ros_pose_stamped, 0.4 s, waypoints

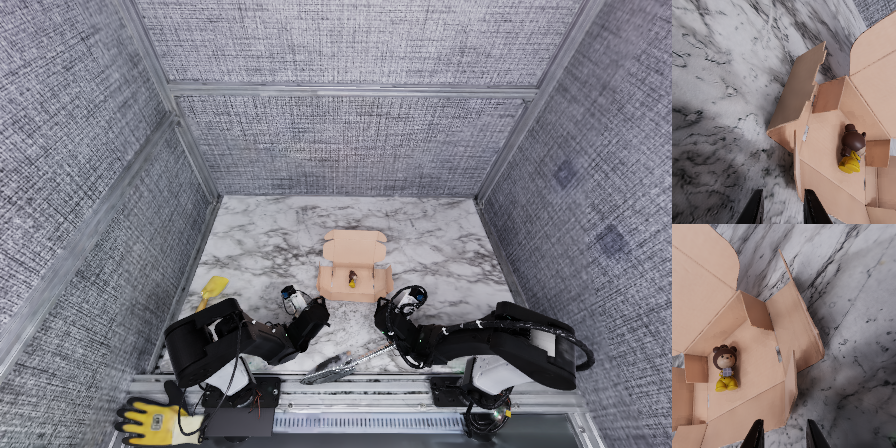R 238 -97 46, 84 16 -53, -28 -70 -65, 25. L 246 108 36, 82 -23 -52, 24 -69 69, 25. Camera -129 60 881, 64 -1 -77, 0 -100 1
right_pose: {position: {x: 0.2379, y: -0.0966, z: 0.0460}, orientation: {x: -0.822, y: 0.294, z: -0.419, w: 0.248}}
right_gripper: {position: 0.0248}
left_pose: {position: {x: 0.2462, y: 0.1085, z: 0.0363}, orientation: {x: 0.825, y: 0.282, z: 0.403, w: 0.278}}
left_gripper: {position: 0.0251}

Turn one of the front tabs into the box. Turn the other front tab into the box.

right_pose: {position: {x: 0.2427, y: -0.1031, z: 0.0485}, orientation: {x: -0.810, y: 0.308, z: -0.438, w: 0.240}}
left_pose: {position: {x: 0.2497, y: 0.1106, z: 0.0399}, orientation: {x: 0.814, y: 0.296, z: 0.414, w: 0.280}}
left_gripper: {position: 0.0261}
